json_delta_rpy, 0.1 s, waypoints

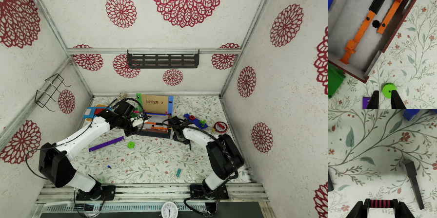R 296 -183 61, 31 -13 -94, -36 -93 1, 40. L 300 99 176, 28 -33 -90, -91 -40 -13, 15. Camera -130 -64 879, 64 0 -77, -1 -100 0

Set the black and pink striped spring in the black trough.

{"right": {"position": {"x": 3.0, "y": 2.4, "z": 9.1}, "rotation": {"roll": 0.7, "pitch": -1.2, "yaw": 0.3}, "grip": 0.42}, "left": {"position": {"x": -0.5, "y": -0.1, "z": 0.0}, "rotation": {"roll": 0.0, "pitch": 0.1, "yaw": 0.0}, "grip": 0.15}}
